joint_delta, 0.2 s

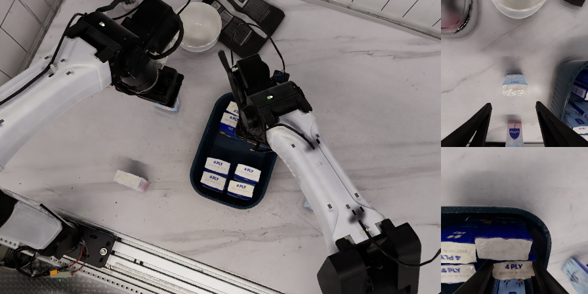R joints 41 127 106 -65 6 41, 349 -22 62, 14 -3 -99, 0 -100 3, 42. L joints -16 102 82 -63 -3 -17, 347 212 115, 15 0 -99, 2 -100 0, 70. Camera 145 0 751, 20 7 -98, 34 -94 0

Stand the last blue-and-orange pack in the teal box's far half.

R498497498503491499494 L500500500500500500501
